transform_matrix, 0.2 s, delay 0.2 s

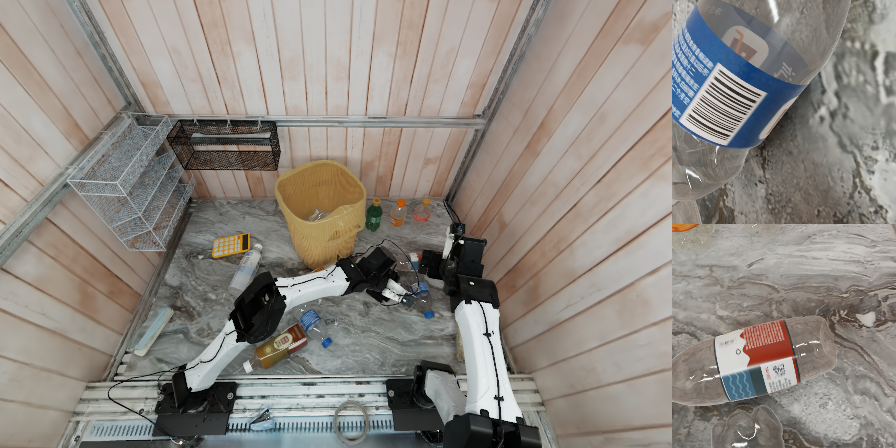R 290 -368 223, 72 -16 -67, -22 -98 0, 94. L 287 -261 70, 19 -66 -73, -66 46 -59, 38. Camera -125 -57 882, 64 -2 -77, -2 -100 1
right matrix: 0.658 -0.219 0.720 0.290 -0.145 -0.976 -0.164 -0.368 0.739 0.003 -0.674 0.223; gripper: 0.094
left matrix: -0.730 -0.657 0.187 0.287 -0.588 0.464 -0.663 -0.261 0.349 -0.594 -0.725 0.070; gripper: 0.038

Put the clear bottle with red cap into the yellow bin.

right matrix: 0.659 -0.218 0.720 0.290 -0.144 -0.976 -0.164 -0.368 0.739 0.004 -0.674 0.223; gripper: 0.095
left matrix: -0.743 -0.635 0.210 0.272 -0.566 0.429 -0.704 -0.261 0.357 -0.643 -0.678 0.119; gripper: 0.032
